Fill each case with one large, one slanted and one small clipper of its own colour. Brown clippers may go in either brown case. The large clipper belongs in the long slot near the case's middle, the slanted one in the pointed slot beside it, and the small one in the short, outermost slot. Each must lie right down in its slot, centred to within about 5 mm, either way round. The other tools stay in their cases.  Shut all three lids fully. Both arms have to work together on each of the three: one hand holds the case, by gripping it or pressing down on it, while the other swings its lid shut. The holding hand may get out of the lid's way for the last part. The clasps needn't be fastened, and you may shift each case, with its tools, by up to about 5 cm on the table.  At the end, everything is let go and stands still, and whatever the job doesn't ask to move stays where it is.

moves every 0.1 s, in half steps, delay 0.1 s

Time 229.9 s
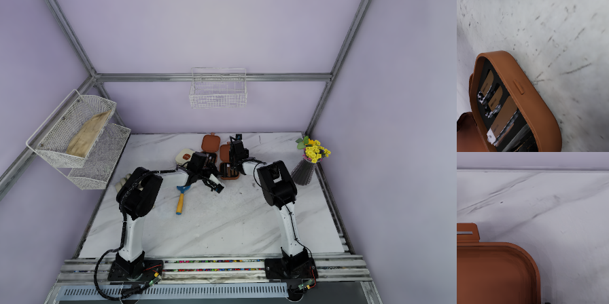C551 R513711423499556583600498502002 L492713386567564536448576461000

R497482505 L495508490493500503500
R500484504 L495508490493500503500
R500488504 L495508490493500503500
R500488504 L495510490493500503500
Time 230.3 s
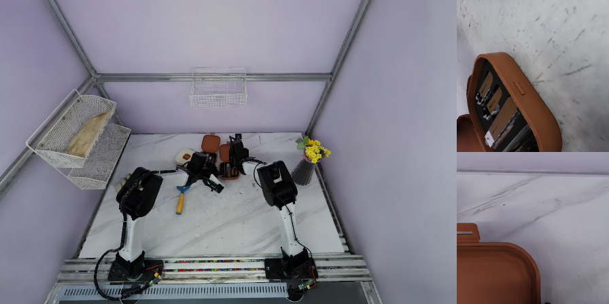C551 R512709423499555583600498503002 L492713386568564536448576461000

R500490504 L495510490493500503500
R500490504 L495508490493500503500
R500490504 L495508490493500503500
R500492504 L495510490493500503500
R500492504 L495510490493500503500
R500492504 L495510490493500503500
R500492504 L495510490493500503500
R500492504 L496510488493500503500
R501492503505502503509 L495510490493500503509
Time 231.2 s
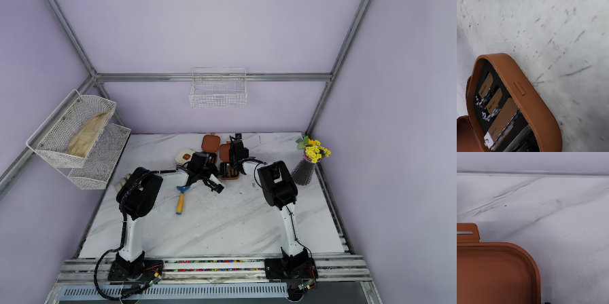C551 R512709423498555583600498504002 L492713386568564536448576461000

R501490503508502502500 L495510490493500503500
R502490501511502502500 L492510490492500505500
R502492501513502501500 L493510489492500505500
R501496503513502501500 L495510490492500505500
